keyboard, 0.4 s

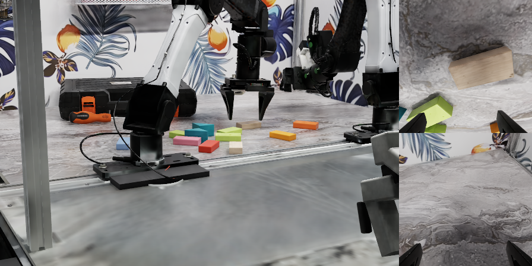R 285 293 1833, -30 42 86, 95 10 29, 91. L 116 315 1547, -3 100 -7, 98 5 19, 76. Camera 360, 0 23 97, 100 0 0

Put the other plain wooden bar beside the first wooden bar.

L> a17 f2 s88 k1 e42 l1
